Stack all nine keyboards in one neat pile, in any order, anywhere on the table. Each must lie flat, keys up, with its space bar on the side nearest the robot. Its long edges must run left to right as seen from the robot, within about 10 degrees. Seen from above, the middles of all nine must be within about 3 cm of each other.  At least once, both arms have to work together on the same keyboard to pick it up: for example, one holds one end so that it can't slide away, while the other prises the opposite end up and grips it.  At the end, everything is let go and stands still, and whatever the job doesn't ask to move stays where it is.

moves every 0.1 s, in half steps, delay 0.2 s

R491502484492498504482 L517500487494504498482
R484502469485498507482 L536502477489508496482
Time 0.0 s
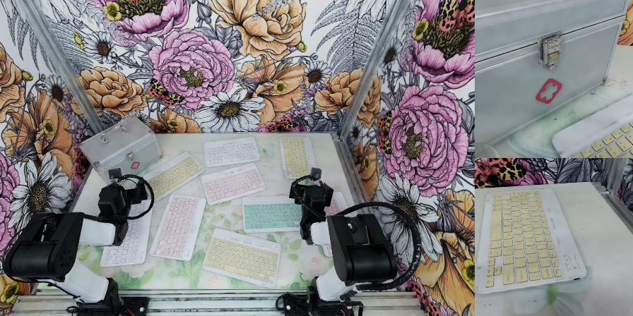C550 R566693385523531592597495477094 L398692385483527595598499518094

R473502450476496515472 L557500461484512492473
R463506436470496519481 L570500453481514489482
R468522440466496518490 L559510455478510490491
R469534434459496519481 L554524449472508490481
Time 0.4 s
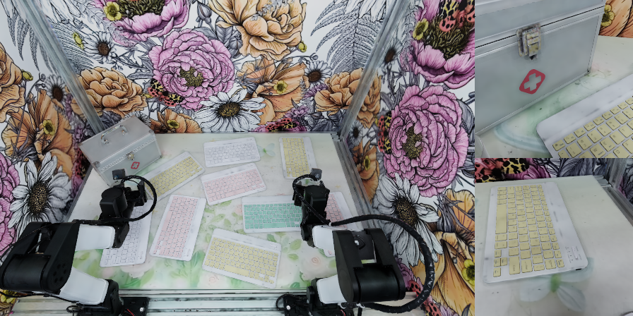C550 R563690380520537591598498479058 L406690381491531595599498511059

R467538431455496520481 L556532446467508490481
R465524438462496518490 L551526448471508492491
R463514438463496521500 L552522449472506490500
R464518434461496520500 L555520447472506490500
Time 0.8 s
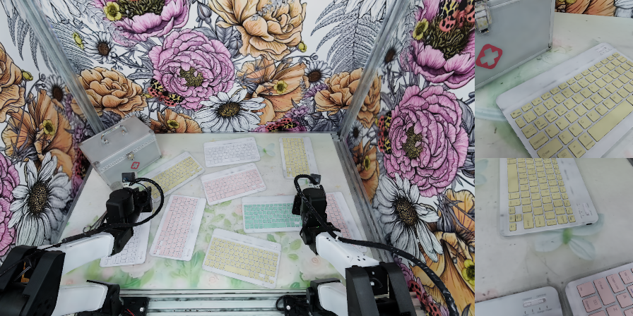C550 R559694370514554583598503482040 L417692374501542591600494502041

R468516435464498519500 L552514455476506491500
R465514432464498519500 L553504458477506492500
R464516430463498521500 L553502458478506490500
R466512435467498520500 L552498461480504491500
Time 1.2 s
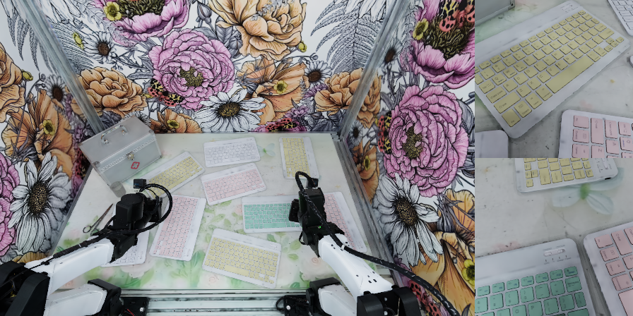C550 R554696361507568573598508483040 L427696366510554584599490495041

R467510433465498519500 L553500459478504490500
R464510430465498521500 L556500456478504490500
R465504437467498520500 L550500461480504491500
R464506434467498520500 L551500459480504491500
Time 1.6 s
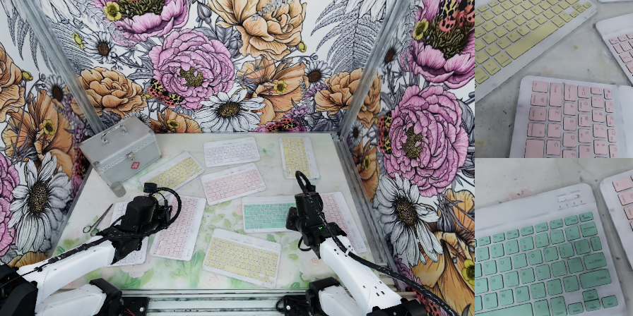C550 R549699352499580560598513483040 L438698359519563575598485489041

R464508430465498521500 L555500458478504490500
R465506437467496520500 L553500464481504489500
R464506434467498520500 L558504461478506490500
R461506431465496521500 L560512458476508489500
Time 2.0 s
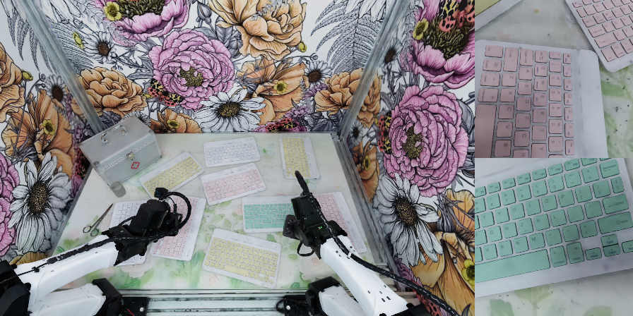C550 R544701342491588546597519482040 L448699351526570567596479484041

R463504436470496519500 L559510460478508490500
R464506434467498520500 L564510457477508487500
R463506436467498520500 L563510461477508487500
R465506437470498519500 L562508463479508488500
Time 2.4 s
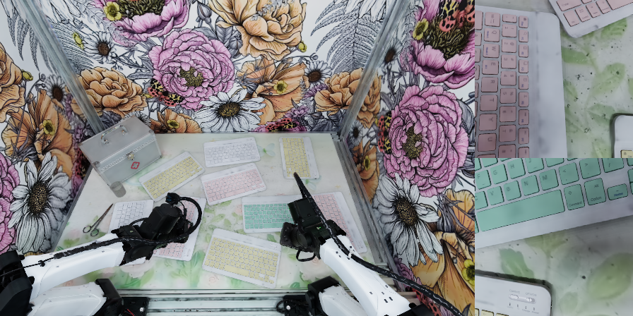C550 R539704333483593532595524481040 L457702344533576557595474481041

R476502453476498515500 L543502475484504490500
R481504459479500512500 L537500479488504492500
R482506462480500510500 L533500484488502492500
R484508462481500510500 L536502483489504494500
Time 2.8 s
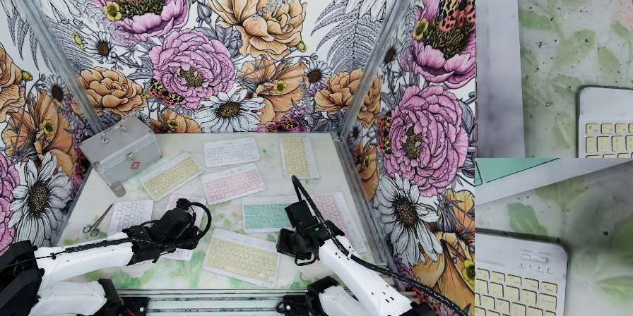C550 R535705327475595521594529480040 L464704339538579548592468479041

R486510463482498508500 L534500487490504492500
R489512466483498507500 L529496489492502493500
R491512467483498505500 L528494493494502492500
R492512469483500505500 L529492496496502492500
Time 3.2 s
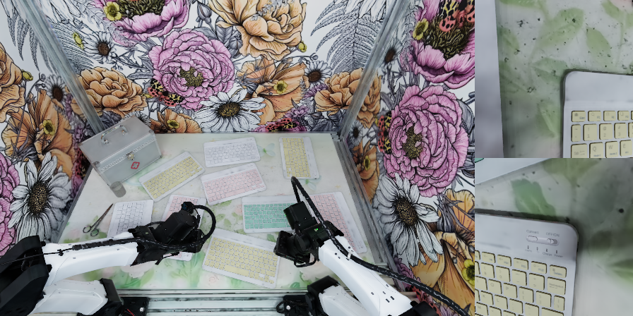C550 R533705324471594516592532478040 L468706336540581542592466478041

R492510469483500505500 L529492496496502492500
R492510469483500505500 L529490497496502492500
R495508473486498503500 L526488499498502493500
R498508476489498502500 L520486503500500494500
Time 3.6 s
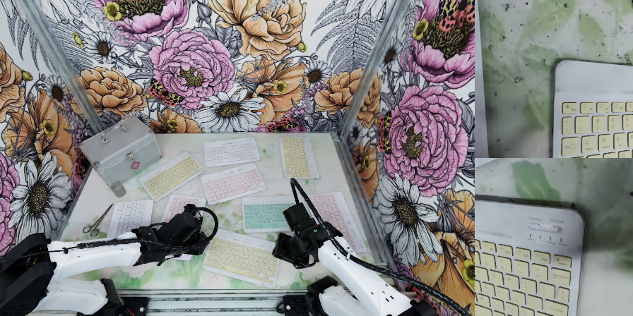C550 R531706322469594513591534478040 L470708334542582539591464478041

R499506480491500501500 L518486504
R500506483492500499500 L515486505
R500506483492500499500 L514486507
R502504484492500499500 L514486507
